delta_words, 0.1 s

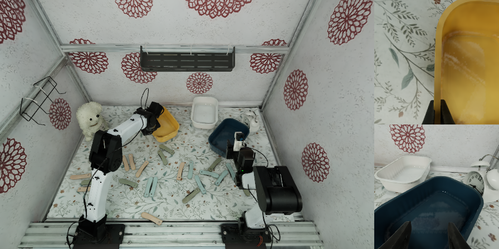R 242 765 518, -5 24 97, 100 -1 5, 48. L -213 819 642, -21 87 45, 82 -9 56, 5. Camera 879, 1 77 64, 100 -1 0

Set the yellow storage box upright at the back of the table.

R left 9 down 11 away 36 tipnear 8 cw 2 tipleft 1 close 17 L left 25 up 32 near 1 cw 8 close 5
